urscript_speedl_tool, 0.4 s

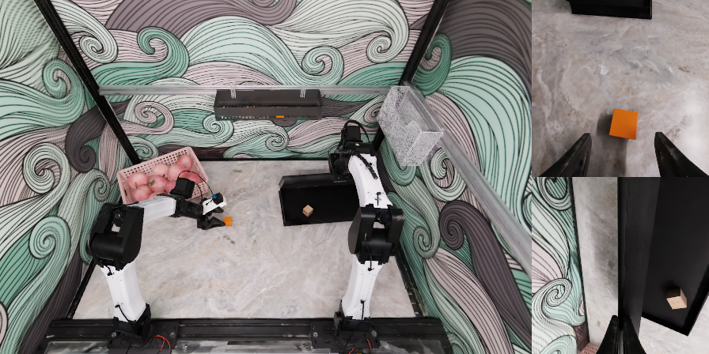R 253 710 622, -5 88 46, 9 47 -88, 4. L -178 852 513, 74 66 15, 21 -2 -98, 57. Camera 902, 0 76 65, 100 0 0

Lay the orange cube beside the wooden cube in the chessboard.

speedl(in_tool([0.000, 0.000, 0.000, 0.00, 0.00, 0.00]), a=5) # right
rq_move(254) # right
speedl(in_tool([0.000, 0.000, 0.000, 0.00, 0.00, 0.00]), a=5) # left
rq_move(99) # left
